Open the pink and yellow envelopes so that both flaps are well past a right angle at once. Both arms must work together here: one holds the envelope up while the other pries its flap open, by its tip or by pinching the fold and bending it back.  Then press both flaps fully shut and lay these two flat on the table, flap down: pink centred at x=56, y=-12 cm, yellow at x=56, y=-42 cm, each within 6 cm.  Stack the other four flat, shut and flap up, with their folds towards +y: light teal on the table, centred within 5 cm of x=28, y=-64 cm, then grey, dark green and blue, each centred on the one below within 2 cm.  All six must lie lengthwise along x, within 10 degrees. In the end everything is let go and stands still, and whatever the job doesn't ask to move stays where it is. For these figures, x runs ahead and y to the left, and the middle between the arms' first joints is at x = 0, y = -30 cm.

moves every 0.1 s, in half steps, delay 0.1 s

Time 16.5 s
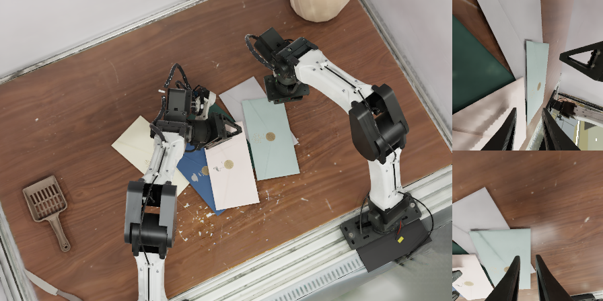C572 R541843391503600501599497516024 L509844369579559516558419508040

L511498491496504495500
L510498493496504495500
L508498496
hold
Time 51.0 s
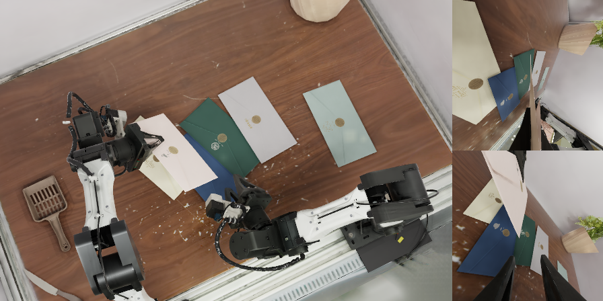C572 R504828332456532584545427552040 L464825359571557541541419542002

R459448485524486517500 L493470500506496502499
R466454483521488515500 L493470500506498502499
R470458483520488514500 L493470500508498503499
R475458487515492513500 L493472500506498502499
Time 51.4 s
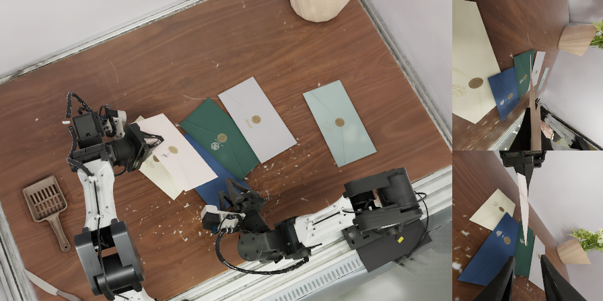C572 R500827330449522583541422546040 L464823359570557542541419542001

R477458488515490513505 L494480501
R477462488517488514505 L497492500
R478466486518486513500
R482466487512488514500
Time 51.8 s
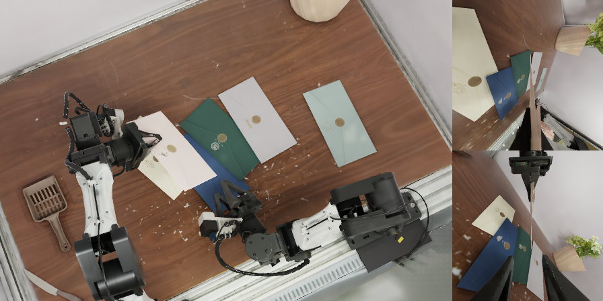C572 R498827329444514582538417540045 L463821359570557544541418540001

R485458490507492515500
R486456492500494517500
R487464493498494513500
R487470493499496512500
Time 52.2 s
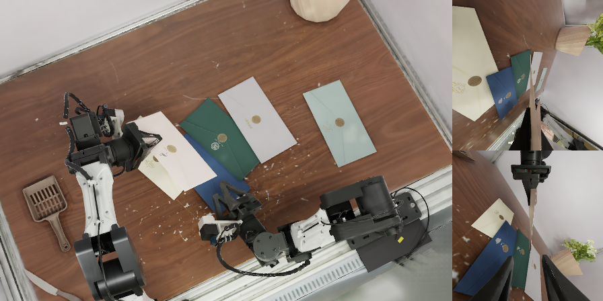C572 R497825328443511581539417539045 L463821359570557544541419541001

R490472493497496510500
R490474493497496510500
R492478494499496509500
R492478497497498508500
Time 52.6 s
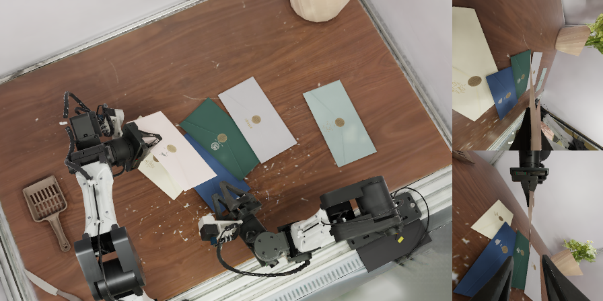C572 R497824328442510581540417539045 L463821359570557544541418540001

R494482498498498506500
R494488498
R496498499
R498504499
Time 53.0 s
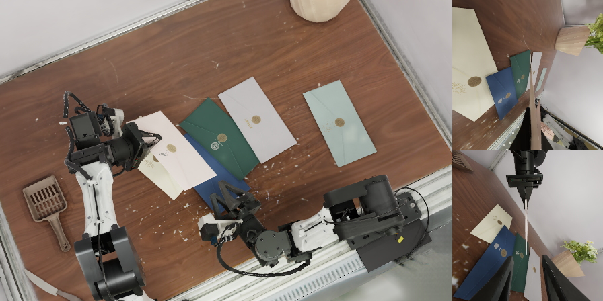C572 R496821327441509580543419540045 L463820359570557544541418540001

R500504500
R500504500
R500504500
R500504500
R500504500
R500504500
hold
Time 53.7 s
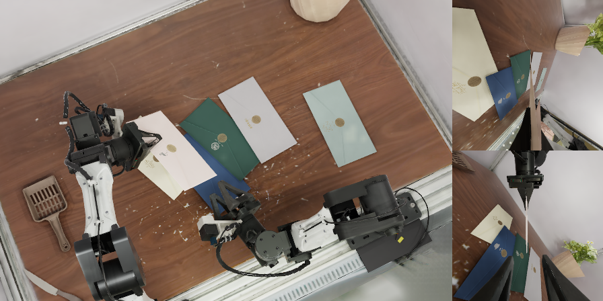C572 R496821327441509580542419540045 L463820359570557544541418540001

R473494510
R447484519
R450486518
R456502530
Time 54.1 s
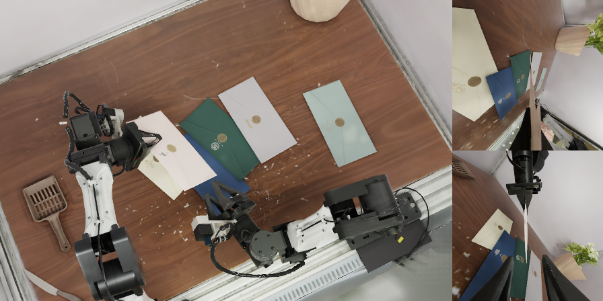C572 R490816328440508580546421541045 L463820359570557544541418540001

R463520538503500490500
R465524539503500490491
R469522537502500494491
R481520523502498494486
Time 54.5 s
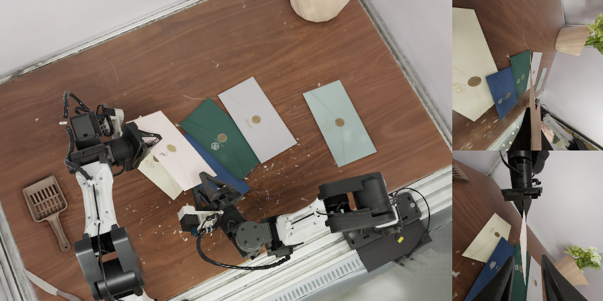C572 R485816333441508580544420541037 L463820359570557544541418540001

R491520513502498494491
R497516508501500496495
R497516508
R499516509
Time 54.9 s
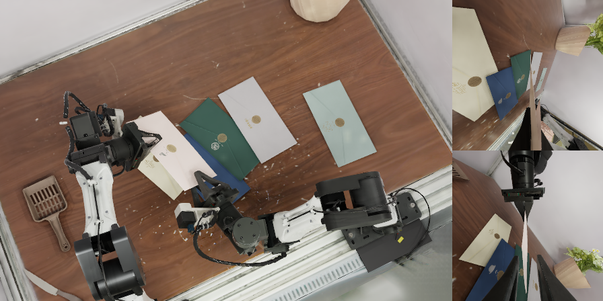C572 R484817334440509580543420541028 L463821359570557544541419541001

R499514509
R500512507501500496472
R501508506501500498472
R500504503501500498488
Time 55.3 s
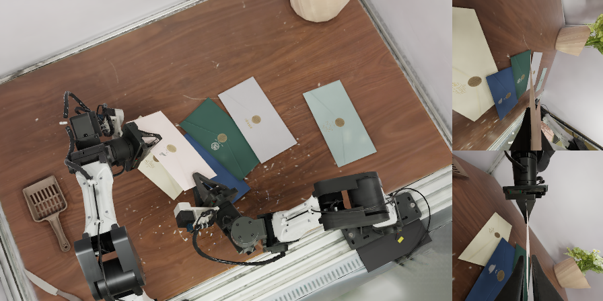C572 R483819334441509580542419541002 L463821359569557544541419541002

hold
hold
hold
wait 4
L487488493503500500514
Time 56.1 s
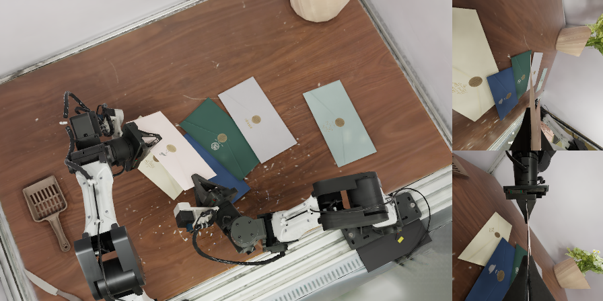C572 R483819334441509580542419541002 L463821359569557544542419541002

L473480486503500500511
L466472478501500498508
L467468474
L485476477500504500495
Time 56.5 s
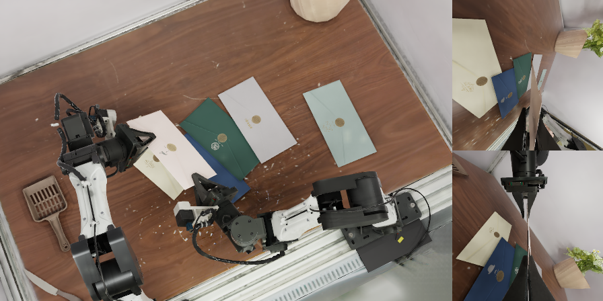C572 R483819335441509580542419540002 L457818358568557546541418541011

L500484480500504500495
L508490486
L507492487
L507492487
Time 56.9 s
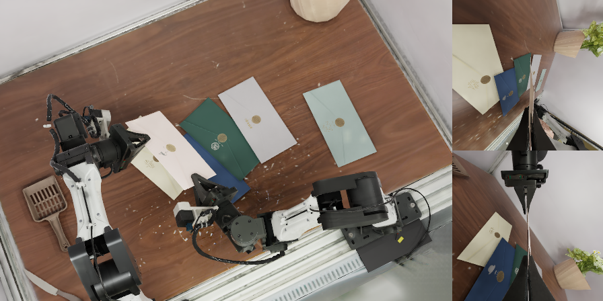C572 R483819335440509580542419541002 L457818358568557545541418541006

L507492487
L505492489500502500494
L504492491500502500494
L505494493
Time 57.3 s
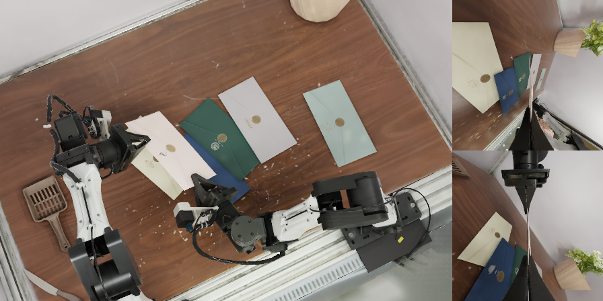C572 R483819335440509579541419541002 L457817357569557545541418540002

L503496495
L503496495
R500502500494502508499 L502498497505500493499
R498506499490502515499 L502498497509500487499
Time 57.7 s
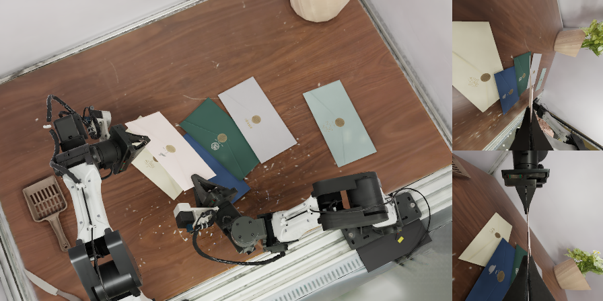C572 R483819334440509579541419541002 L457817356568557545541419541002

R497510498484504518499 L504498498513500482499
R496512499479506526499 L504498501516502477499
R493508500471508541499 L508490506525502469499
R488506499463510552499 L509480509532502462499
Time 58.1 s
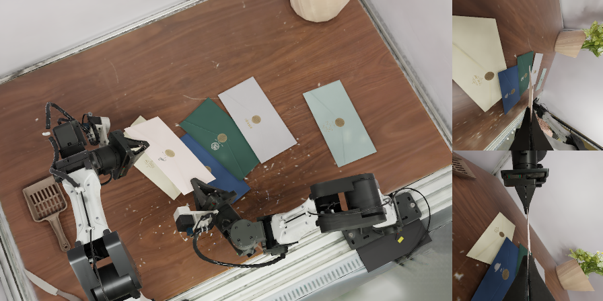C572 R483822332439511578541420543002 L456821354569555546538417542002

R484500498456512565499 L509470511540500455498
R481490499448516576499 L513454517547502448498
R477476498443518587498 L514438522554504445498
R473466496440520595498 L514426522556506442500
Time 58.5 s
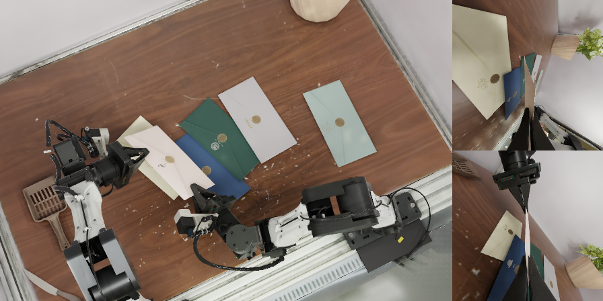C572 R482829331439515578547427551003 L455828353572543555525411537006

R476458495448518586498 L516418519549512452494
R478452496457514577497 L514414515540516462492
R481450499466512569497 L515418510532518469489
R482456497467508563497 L514428505526518474488
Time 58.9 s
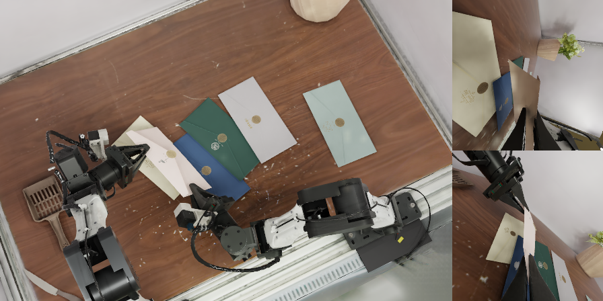C572 R481829332442514580559439553003 L455825355574527562514404525014

R483462496471506558497 L510438500519518477494
R483464496470504555497 L508442496517518480494
R485468494473504552497 L488442482514516480508
R486470495475502549497 L472442470511516481508
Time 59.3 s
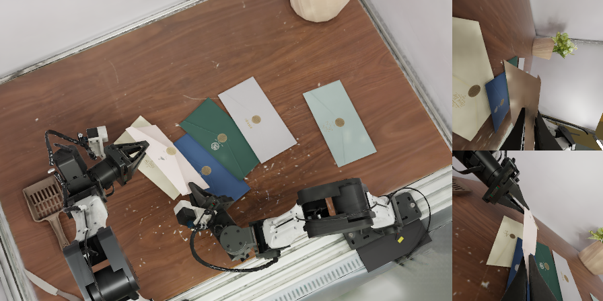C572 R480827331442513581565447555003 L455822355576522562511403520018

R494472501487500528497 L472434470499514494496
R510488510507502493500 L478444479484508516494
R518498513524500466500 L494452488471504531490
R522504518533498447500 L509460484462504536494
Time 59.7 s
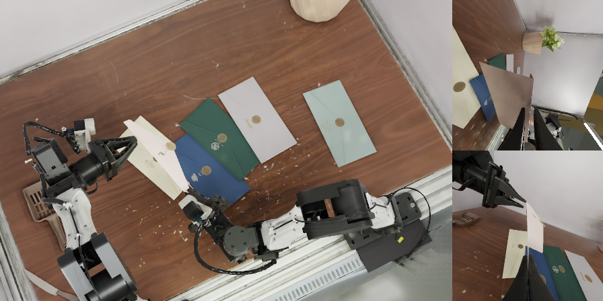C572 R478821330440507580575470559002 L450806355579520558514402515012

R525506520543496433499 L529476484454502541493
R529504521547494423499 L550482489449502544500
R528500520550492420499 L564496497449502547494
R527498517551492418499 L565506505451500548500
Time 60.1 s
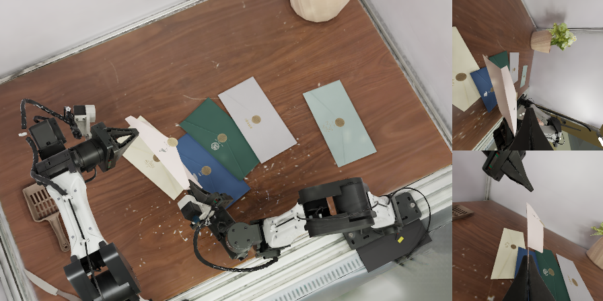C572 R481819332441506581569452554002 L457796355576543550533410528000

R524500517553492415499 L562520510451496548500
R522504514553490412499 L557532516450492550500
R521506512554490411499 L547550517450490550500
R519504511552490410499 L536572516448488549500
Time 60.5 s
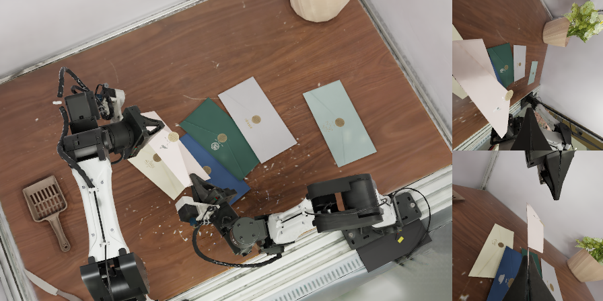C572 R483815335442505581557431545002 L471791358566564539553423536000

R517506510552490410499 L519584508448486549500
R516508509554488408499 L508584503452486549500
R514508508554488408499 L493572500462488539500
R514508508554488408499 L481562499471488531500
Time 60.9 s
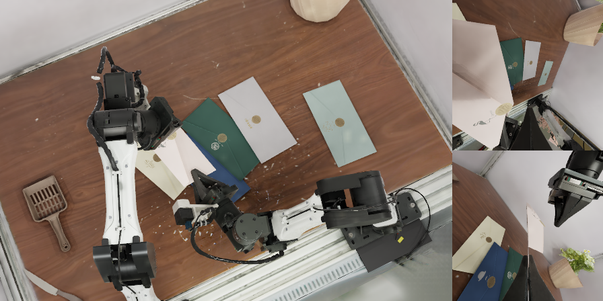C572 R484811336442504581540414533002 L479796358553581527565441548000

R511506508554488408499 L476554500477490525500
R511506505554488408499 L477548505480490520500
R508504503554490408499 L478544506486492517500
R506502502552490410499 L480542508488492513500
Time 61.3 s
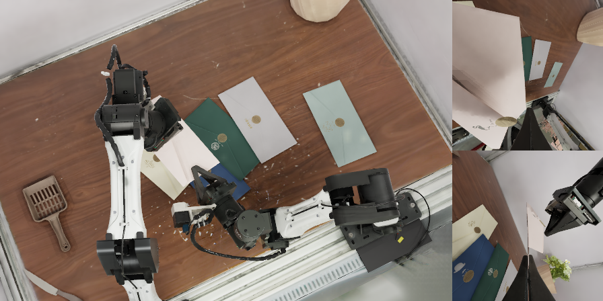C572 R484808337442504581518403518002 L477798357547585523568448552000

R502498501552490410499 L479540505488494513500
R499492502551490411499 L476538503489494512500
R499494502547490421499 L468542497489494512500
R502504501544490425499 L461544489490494510500
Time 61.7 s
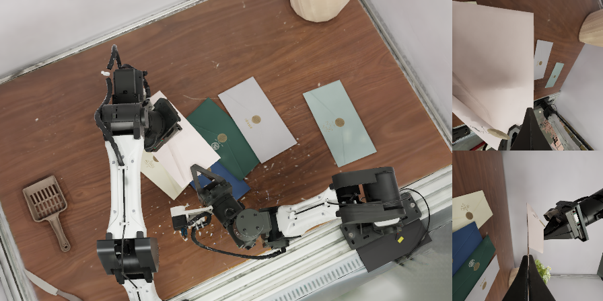C572 R484805336442504581495400502002 L477799357547586522568449553000

R504514501534492436499 L446548476490496510500
R504518501527492445499 L432540468496496512500
R504516501523492455499 L430524467502498511500
R505510503518494461499 L434520468502500511500
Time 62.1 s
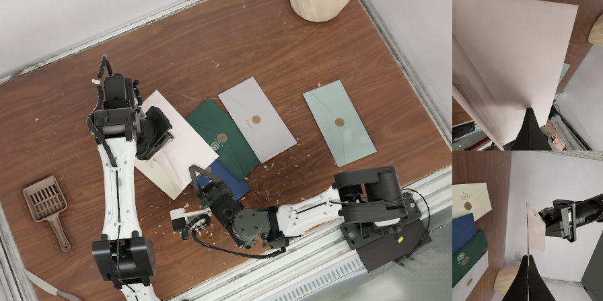C572 R483806336440506580483402494002 L470804352546587520567452556000

R507508505518496464499 L436526469500500510500
R508508503517496466499 L440534467499502509500
R506510502516496467499 L447540467499502509500
R504516501514496470499 L453542473500502510500
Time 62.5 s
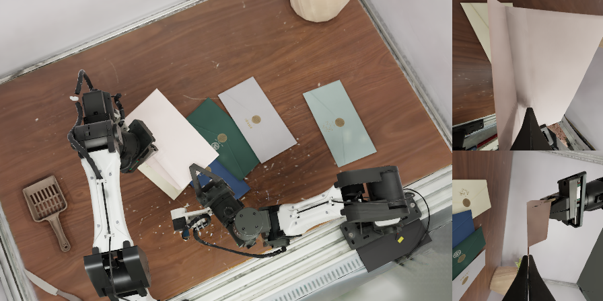C572 R484804336440506580480402492002 L461806345545587520567452557000

R502522501510496473499 L462544480501504508500
R503520502508500479499 L463550483499502509500
R505514503505500486499 L470544491499502509500
R504510501502500494499 L478532496499502509500
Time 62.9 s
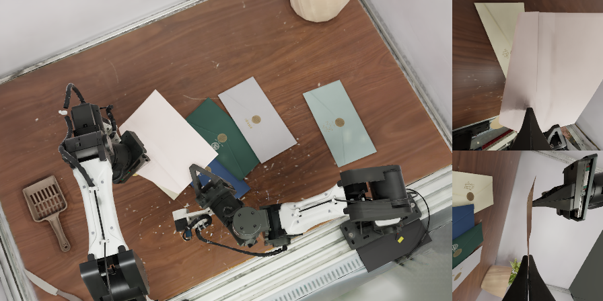C572 R484806337440509579469406486002 L457812342545587520567452556000

R503506500 L478510499501502508500
R503504500 L475496497500500510500
L473490493499500509500
L474486491499498509500
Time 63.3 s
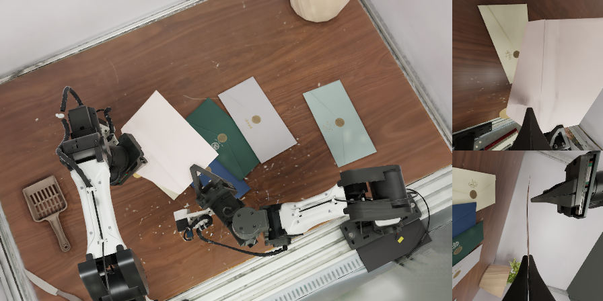C572 R484807337440509579468406486002 L456811342545587521568451555000

L477486491497500508500
L478488489495500507500
L479490492495500507500
L479494492495500507500
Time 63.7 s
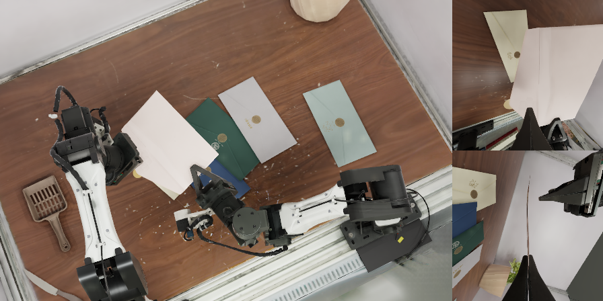C572 R484807337440509579468406486002 L454807341544587523568451554000

L481500492494500505500
L485506494494500505500
L486510495494498505500
L488512496494498505500
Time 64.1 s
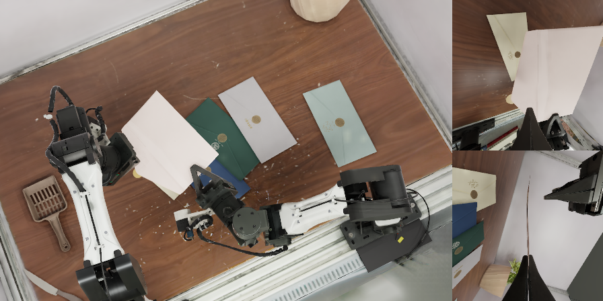C572 R484807337440509579468406486002 L453805341544587522568451554000

L490512497494498505500
L490512497494498505500
L488512499494498505500
L488512499495498507500
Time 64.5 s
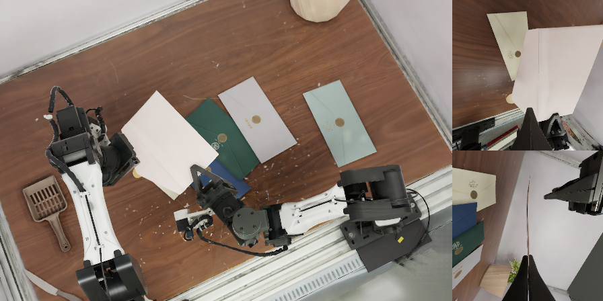C572 R484807337440509579468406487002 L453806340544587522569452555000

L490510500497498505500
L493510503
L496508502
L498508503
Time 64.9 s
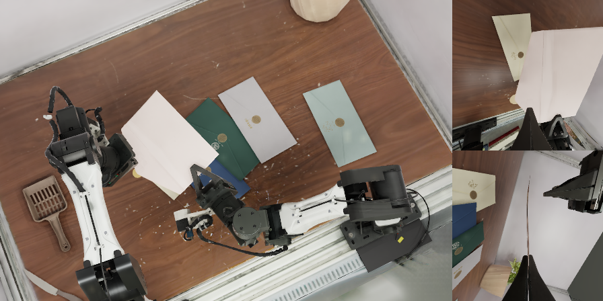C572 R484807337440509579469406487002 L452806340542588521569454555000

L500506503
L500502503
hold
hold
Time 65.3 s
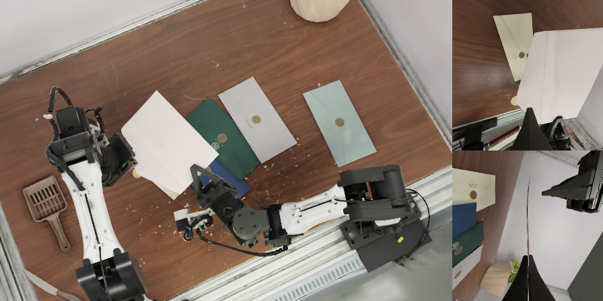C572 R484807337440509579469406487002 L452807340542589521569454556000

L483480493
L464460484
R482508480489490495499 L458472480511502488514
R465518463479478492499 L465498473523506477510
R448524446469468488499 L485526470529510467518
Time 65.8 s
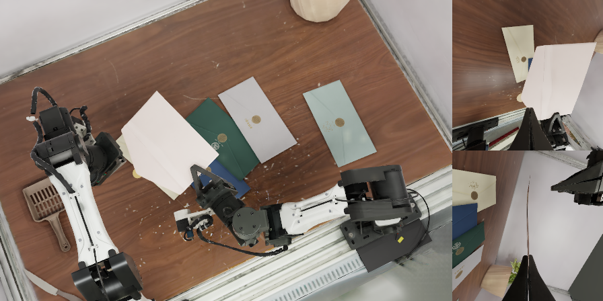C572 R483808336438512578468406489002 L443805339544587525566451557011

R436526435463462486499 L495526479543512464509
R433536425461458482499 L500514497556512466516
R437546420461458479499 L499510504562512465511
R439552420460456476499 L505502511557512472511
